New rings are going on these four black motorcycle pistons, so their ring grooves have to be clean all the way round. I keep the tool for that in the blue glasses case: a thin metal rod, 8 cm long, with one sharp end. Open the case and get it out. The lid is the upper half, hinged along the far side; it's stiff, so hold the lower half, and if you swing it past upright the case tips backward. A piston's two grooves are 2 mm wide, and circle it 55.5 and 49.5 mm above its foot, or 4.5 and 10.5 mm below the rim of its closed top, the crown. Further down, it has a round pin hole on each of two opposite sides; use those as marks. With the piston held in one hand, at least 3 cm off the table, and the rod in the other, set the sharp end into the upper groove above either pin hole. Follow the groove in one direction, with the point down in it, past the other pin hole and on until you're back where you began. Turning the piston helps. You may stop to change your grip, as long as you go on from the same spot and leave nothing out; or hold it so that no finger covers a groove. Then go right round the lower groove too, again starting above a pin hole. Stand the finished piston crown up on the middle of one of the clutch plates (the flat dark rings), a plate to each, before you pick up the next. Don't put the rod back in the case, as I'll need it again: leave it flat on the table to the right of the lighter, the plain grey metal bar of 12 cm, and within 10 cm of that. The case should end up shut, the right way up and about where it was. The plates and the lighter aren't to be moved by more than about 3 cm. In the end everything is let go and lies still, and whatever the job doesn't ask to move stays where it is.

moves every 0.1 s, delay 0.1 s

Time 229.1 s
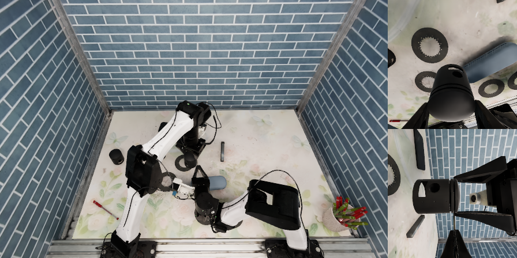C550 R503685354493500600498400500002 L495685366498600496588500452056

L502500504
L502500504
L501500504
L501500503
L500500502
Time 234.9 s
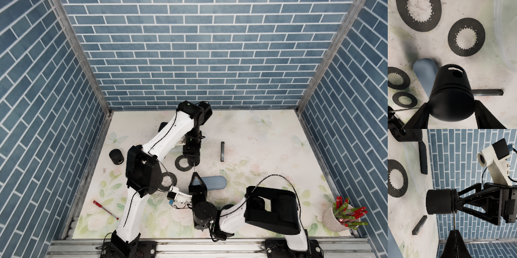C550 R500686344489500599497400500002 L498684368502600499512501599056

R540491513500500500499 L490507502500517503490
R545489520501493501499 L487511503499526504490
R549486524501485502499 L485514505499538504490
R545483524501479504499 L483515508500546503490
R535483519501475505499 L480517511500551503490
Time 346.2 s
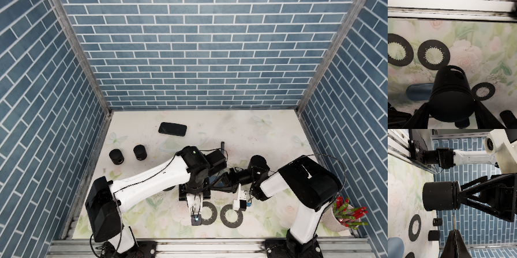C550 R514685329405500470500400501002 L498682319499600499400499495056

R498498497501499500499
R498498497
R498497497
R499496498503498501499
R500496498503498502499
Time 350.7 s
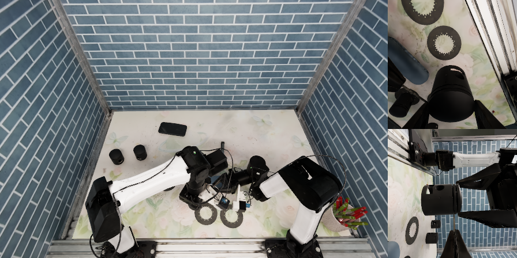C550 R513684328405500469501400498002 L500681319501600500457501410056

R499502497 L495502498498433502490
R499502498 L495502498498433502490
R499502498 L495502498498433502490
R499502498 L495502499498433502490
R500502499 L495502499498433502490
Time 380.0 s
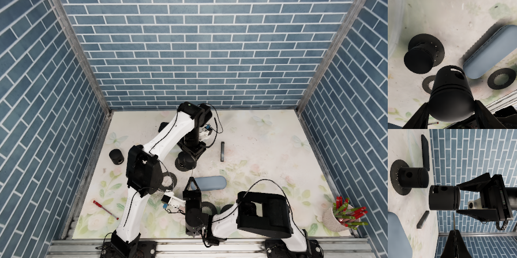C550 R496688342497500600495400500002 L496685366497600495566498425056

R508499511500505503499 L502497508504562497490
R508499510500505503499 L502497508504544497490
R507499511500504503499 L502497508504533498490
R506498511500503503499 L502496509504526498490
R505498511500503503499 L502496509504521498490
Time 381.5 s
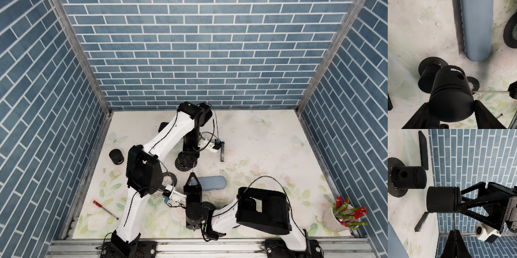C550 R498688347499500600496400500002 L497685367499600498494498400056

R503499501 L500498501
R502499500
hold
hold
hold
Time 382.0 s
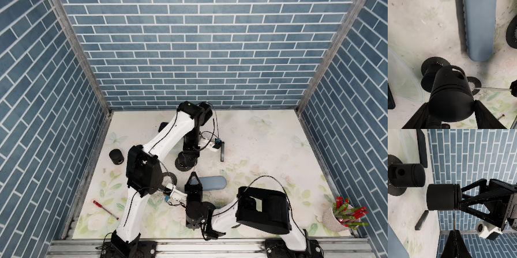C550 R498688348501500600498400500002 L497685368499600499494499400056

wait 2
R500499500 L500500500500493500490
R500498500 L500500500500486500490
R499499503500498500499 L500500500500487500490
R498499505 L500500500500491500490
R498499506500497500499 L500500500500495500490
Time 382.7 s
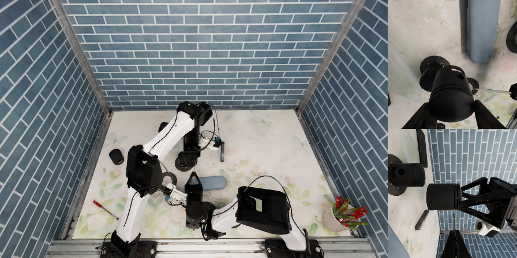C550 R499688348502500600498400500002 L497685368499600499502499400056

R497499506500497500499 L500500500500497500490
R495499505500496500499
R496499503500496500499
R496499502500497500499
R496499501
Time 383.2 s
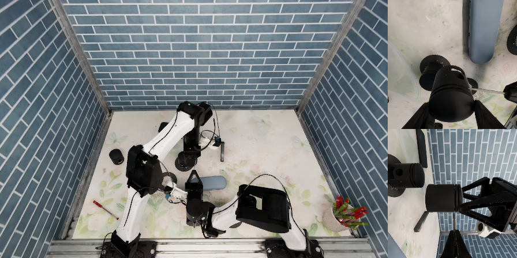C550 R499688350501500600498400500002 L496685368498600499504499400056

R496499501
R496499501
R496499501
R497499501
R497498500
R497498500 L501500498
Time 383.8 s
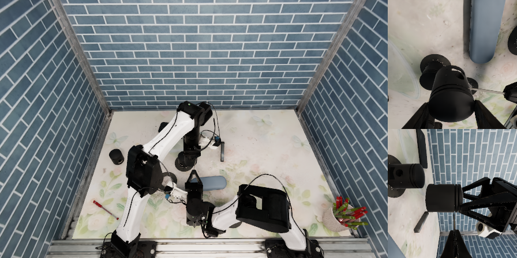C550 R499688350500500600498400500002 L496685368498600500505500400056

R497498500 L501500498
R498498500 L501500498
R498498499 L501500498
R499498499 L502500498
R499498499 L502500498
R499498499 L502500498
R499498499 L501500498
R499498499 L501500498
L501500498
L501500498
R499497500 L501500498
R499496500 L501500498
R499497500 L501500498
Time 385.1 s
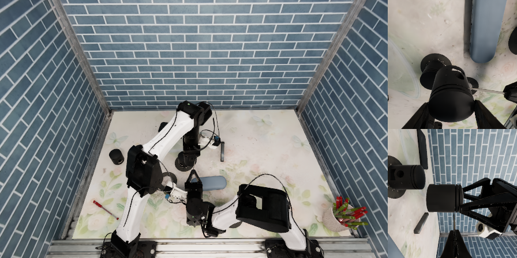C550 R498688350499501600497400501002 L496685368498600500505500400056

R499497500 L501500498
R499498500 L501500498
R499498500
L501500498
L501500498
L501499498
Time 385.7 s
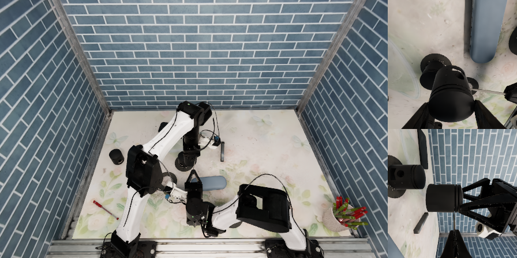C550 R498688350499501600496400501002 L496685368498600499505499400056

L500498499
L501498500
L500498500
L500498500
L500498500
L500498500
L500498500
L500498500
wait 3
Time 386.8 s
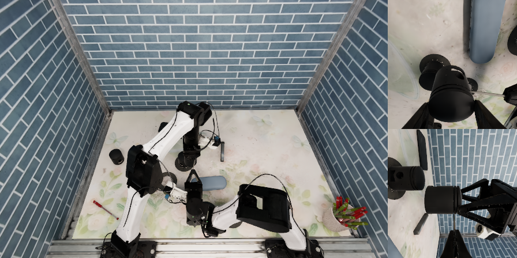C550 R498687350498500600498400500002 L496685368498600499505499400056

hold
hold
L501500500500490500490
R500500501 L500500500500481500490
R500501500500499499499 L501500500500463500490
R499501499 L501500501501449500490
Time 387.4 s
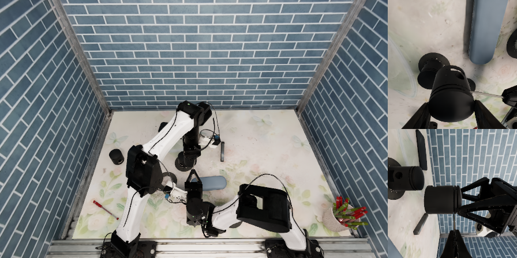C550 R498687350499500600498400500002 L496685367498600498519498402056

R498501498 L502500502501439499490
R498501498 L503500504503435499490
R499501498 L504500506504432499490
R498501497 L505501508504431499490
R498501497 L505501509505438499490
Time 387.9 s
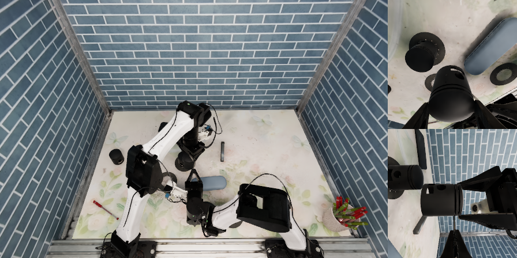C550 R499687351500500600499400500002 L494684365496600494578500438056

R498502496 L507502511506445498490
R497502496 L507502513506463498490
R497502496 L507502514507478498490
R497502496 L508502514507488497490
R497502497 L508502515507492497490
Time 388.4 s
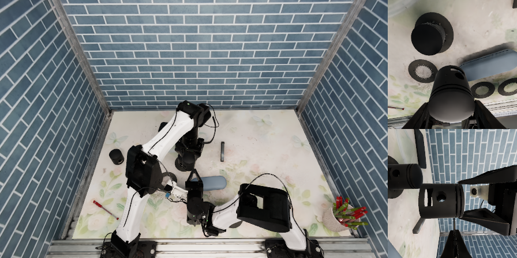C550 R499687351500500600498400500002 L494684364495600492597503476056

R497502497 L508502515507495497490
R497502498 L508502516507496497490
R497502498 L508502516507498497490
R497502499 L508502515507499497490
R497502499 L508502514507499497490
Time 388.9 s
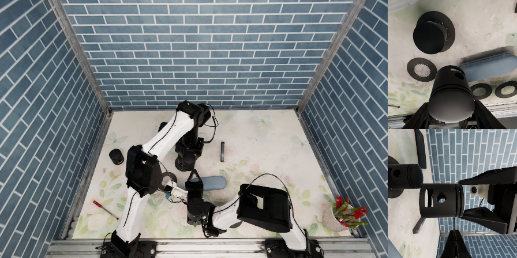C550 R499687350500500600498400500002 L494684364496600493598503480056

R497502499 L507502513506500497490
R497501499 L506501511505500498490
R497500499 L505500509504500498490
R497500499 L505500509504500498490
R498500499 L504500508504500498490
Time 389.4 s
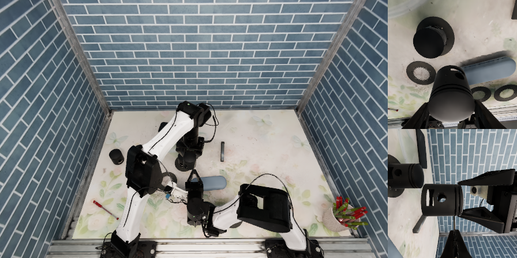C550 R499687350499500600497400500002 L495685366497600495598502481056

R498500499 L504500507503500499490
L502500502
R508500506500506500499 L491501489495501504490
R518500512500511500499 L480502484492500508490
R520501512500512500499 L477502485492500509490
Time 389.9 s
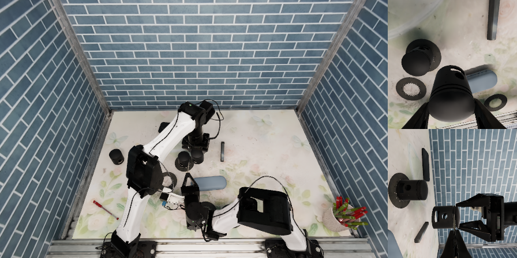C550 R493687347488500599497400500002 L503684371507600505598494480056

R518502509500511500499 L478502485493500509490
R514502504500509500499 L480502486493500508490
R509501501500506500499 L484501489494500507490
R506501500500504500499 L487501490495501506490
R505502500500503500499 L490501489495501505490
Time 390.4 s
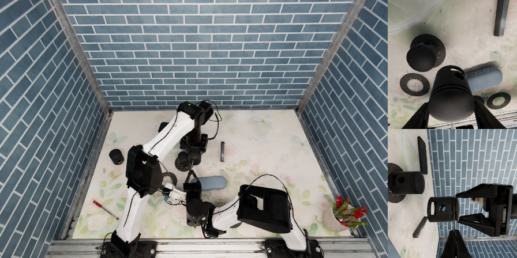C550 R496687349495500600497400500002 L499684370503600503598498481056

R504502500 L493501489495501504490
R502502501 L496501489495501502490
R499503501 L500501492496501501490
R497502500 L503501496
R496502500 L504501500
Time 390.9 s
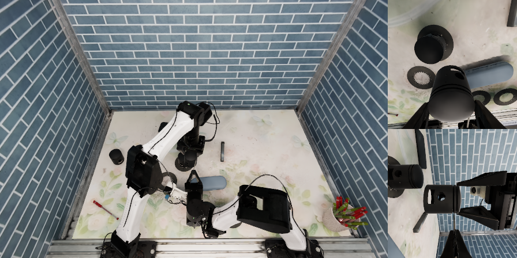C550 R498687349500500600498400500002 L496684367497600498598502480056

R496500500 L504501503
R496500500 L504501504
R497501499 L504502504
R497501499 L504502504
R497502499 L504502504
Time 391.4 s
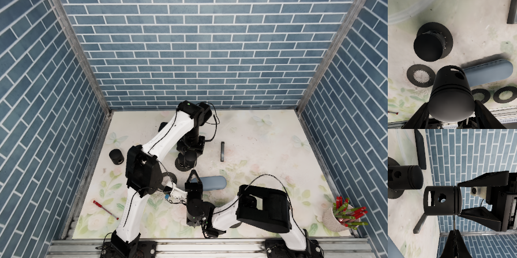C550 R498687349499500600499400500002 L496684367497600497598502480056

R497502499 L504502504
R497502499 L503502504
R497502499 L503502504
R497502499 L503502504502490498490
R497501499 L504502503502481498490
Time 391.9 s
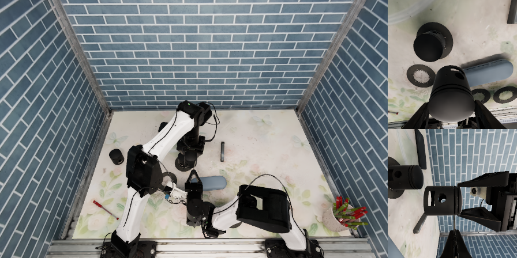C550 R498687349499500600498400500002 L496684367497600497598502481056

R497501499 L503501502501463499490
R497501498 L502501501501449499490
R497500498 L502501500501439499490
R498500498 L503501500501434499490
R498500498 L503501499500431499490
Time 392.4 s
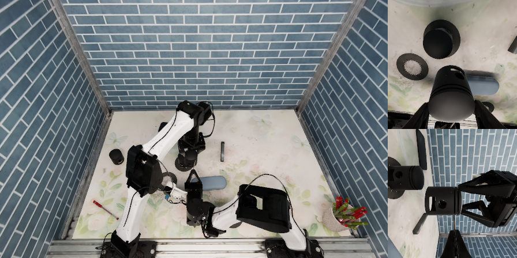C550 R498687350498500600497400500002 L496684369498600499594502534056

R499500498 L502501497499430499490
L502501496499429499490
L501500496499429499490
L501500496499439499490
R502499501 L500500495499448500490
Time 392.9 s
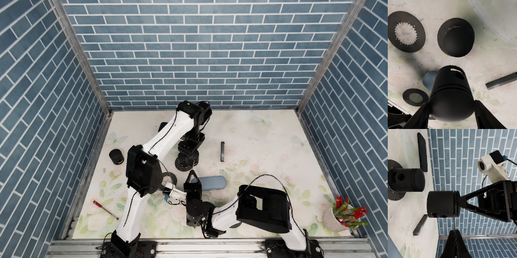C550 R497687349496500600497400500002 L497685369500600500540500591056

R504499502 L498500495498465501490
R504500502 L497500495499479502490
R504500501 L496500495499489502490
R504499501 L496500495499494502490
R504499501 L495500495499496502490
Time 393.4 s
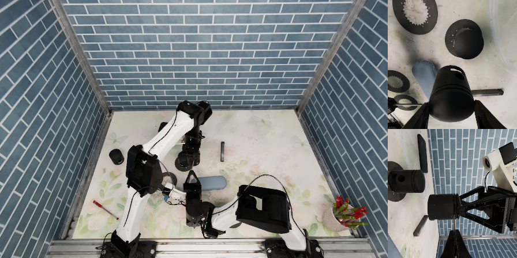C550 R496687349496500600497400500002 L498685369501600499514500599056

R503499501 L495500495499497503490
R503500501 L495500495499498503490
R502500500 L495500495
L495500495
L495500496
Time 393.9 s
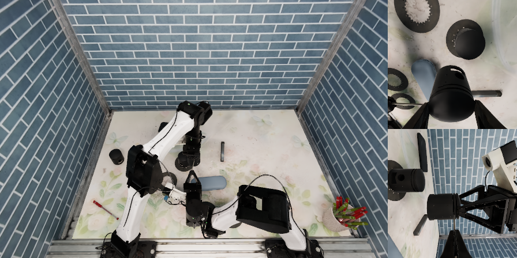C550 R497687349497500600497400500002 L498685369501600499511501599056

L496498496
R501498501 L496498496
R501498501 L496498497
R501498500 L497498497
R501498501 L498498497
R501498501 L498498497
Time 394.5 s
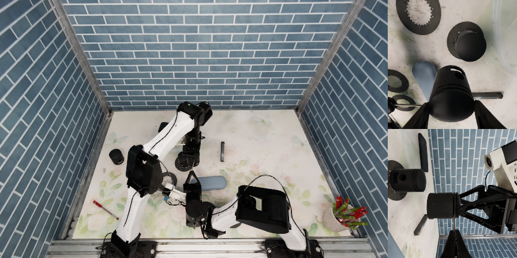C550 R497688349497500600497400500002 L497685369500600499511501599056

R501498501 L499498497
R501498501 L499498497
R501498501 L499498497
R501498501 L499498497
R500498501 L499498498
L500499499
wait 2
R502498495500501500499
R505498490500504500499
R506495482500503500499
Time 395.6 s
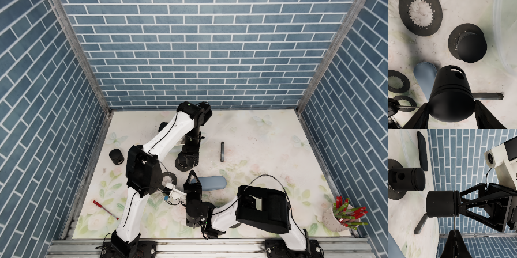C550 R498687349499500600497400500002 L496685368499600498511502599056

R507493475
R508493477500497500499 L497501500501503499490
R511492485500494500499 L493503500501505499490
R520490492500487500499 L482510496502512499490
R524489495501479501499 L476515496503518498490
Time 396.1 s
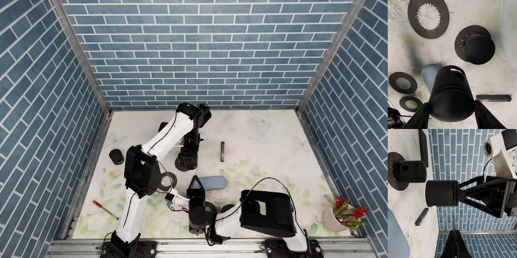C550 R502687343496501600495400500002 L494686363497600494517507598056

R528488496500470502499 L466523496505526496490
R525487496500465504499 L461526501507532494490
R517487494500463505499 L461531503508535493490
R508489492500462505499 L464532506509537493490
R501493490500462504499 L473532511510533493490
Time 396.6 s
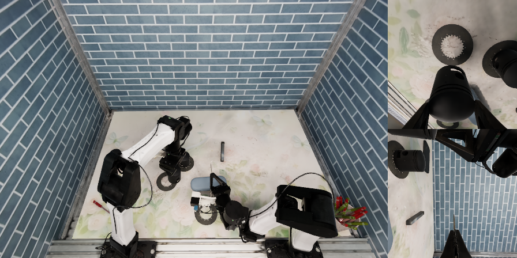C550 R518684344468502595494400500002 L475693353495599489545512589056

R499496489500463503499 L480531513510529494490
R498497487500463502499 L491524519510520495490
R498497486499463502499 L498520521510513495490
R497497483499461502499 L503513523510507496490
R495500479499460501499 L504509521509504497490
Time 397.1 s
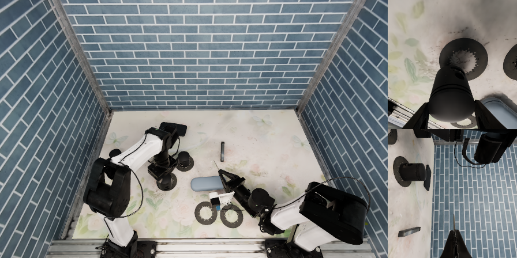C550 R525682347438500579498400499002 L467702349497600491568509573056

R490506474498457498499 L504506520508501497490
R487508469498454498499 L503505519507500497490
R483507465498451498499 L503505518507499498490
R480506464498449498499 L503505517507499498490
R479503464498448499499 L503505516506499498490
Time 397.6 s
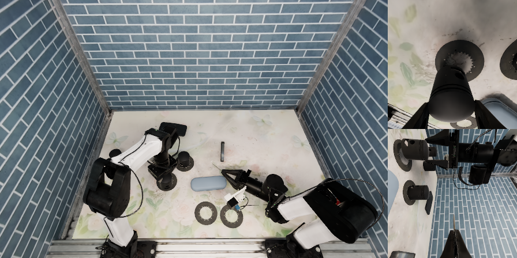C550 R525682345409500542499400498002 L467702351499600494570505571056

R482504463498448499499 L502505513505499499490
R487508464497453498499 L501504509503500499490
R491510466496457498499 L500503505
R495510471496466498499 L500503502
R497510477496474498499 L499503500
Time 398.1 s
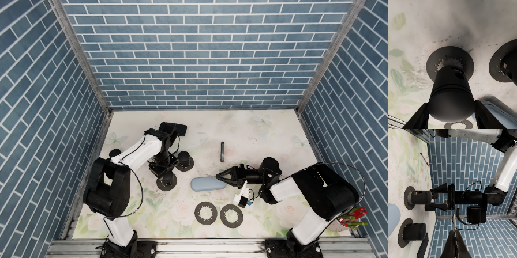C550 R520681338400499496501400496002 L468703355501600499570500572056

R500508483496484498499 L499503499
R500507488496490498499 L499502499
R500506492495494498499 L499502499
R499506495495496498499 L499502499
R499506497495497498499
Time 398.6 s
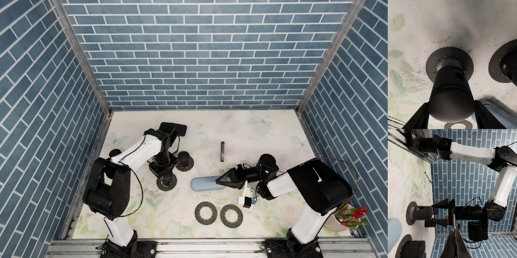C550 R520681334402499479502400496002 L468703355501600499570500571056

R499506498496498498499
R499505498496499498499
R499503499
hold
hold
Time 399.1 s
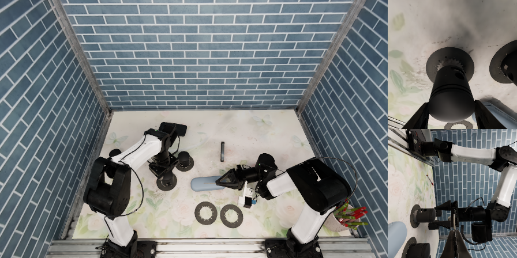C550 R520683334402500478499400501002 L468703355501600498570501571056

hold
hold
hold
L499500501
L498501502
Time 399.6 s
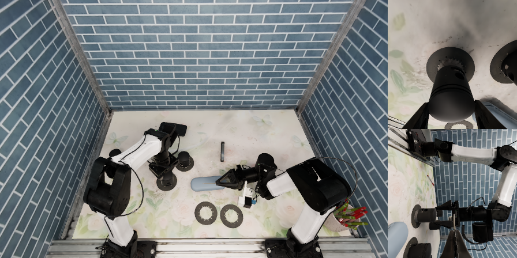C550 R520683334402500478499400501002 L468704355500600498570501571056

L496503503
L496504505
L497504504
L499506504
L501507504
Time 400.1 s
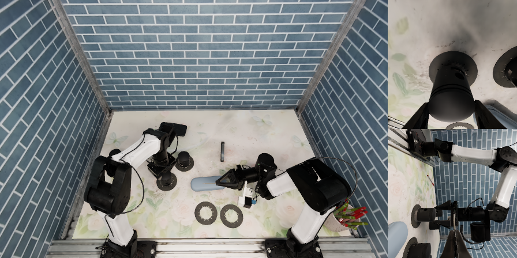C550 R520683334402500478499400501002 L466705355500600497570503572056

L501507503
L501506503
L501504503
L502503504
L502502504
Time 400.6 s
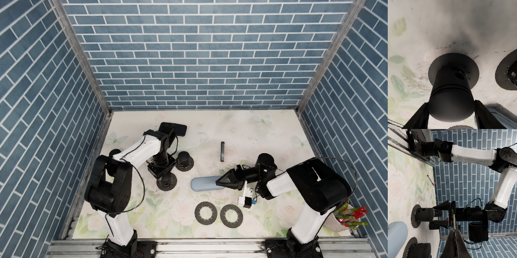C550 R520683334402500478499400501002 L466706355500600497570503571056

L501502503502500500514
L501502503502500500511
L501501503502500500509
L501501502
hold
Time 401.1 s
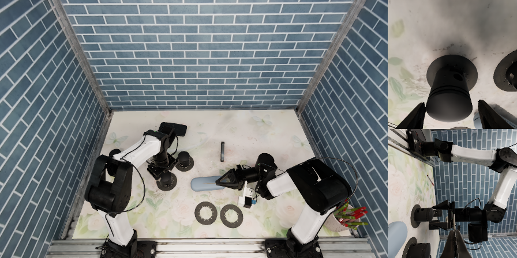C550 R520683334402500478500400501002 L466707356500600498570502571067

hold
L501500500500500500508
L501499500500500500508
L501499499500500500505
hold
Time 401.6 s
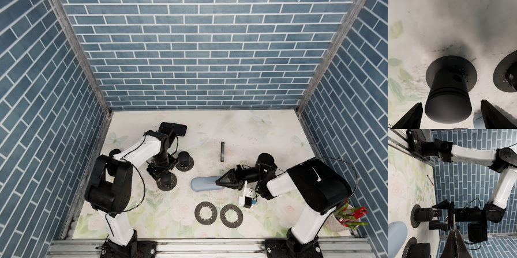C550 R520683334402500478500400501002 L466707356500600498570501571074

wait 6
L499494501
L499489501
L492482509500504500500
L486475518501507499500
L472476533501514499500
L461482541499520500500
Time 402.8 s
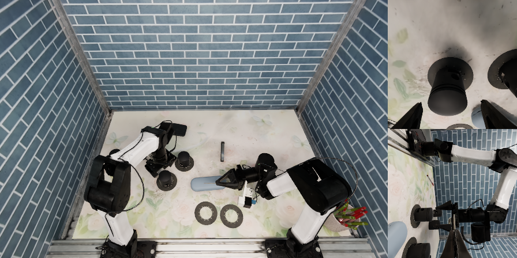C550 R520683334402500478500400500002 L462700361501600501572499569074

L453494547497526501500
L450501549496531501500
L452505547497530501500
L455506545497529500500
L465508535498523500500
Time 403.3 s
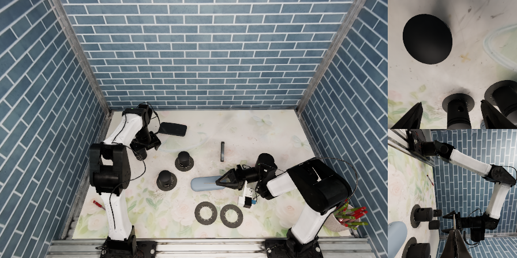C550 R520683334402500478500400500002 L443699383500600500587500549074

L473509527498518500500
L483509515497513500500
L490506511498509499500
L494505506499506499500
L497503504499503499500
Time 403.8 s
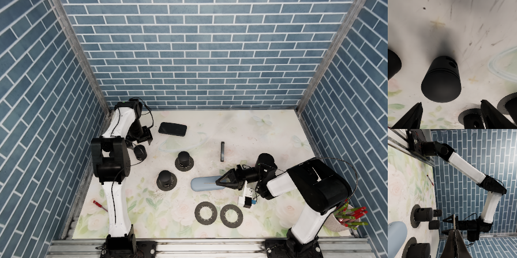C550 R520683334402500478500400500002 L436702390500600499593501536074

L498503503
L498503504
L498504504
L498504504
L499504503
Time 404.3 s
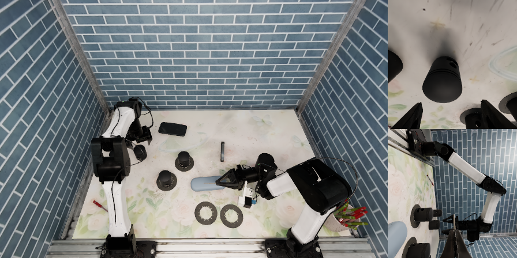C550 R520683334402500478500400500002 L435702391500600499594501535074

L499502502
hold
hold
hold
hold
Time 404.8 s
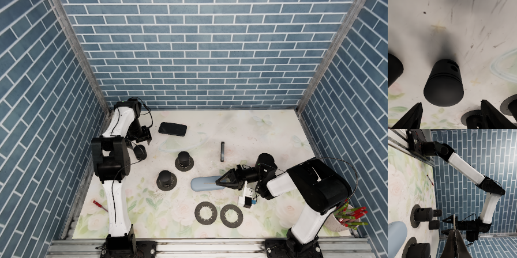C550 R520683334402500478500400500002 L434702391500600499594501534074

hold
L500502499
L499503499
L497506499
L496509498
L496510498
L496511498
L496510499
L496511499
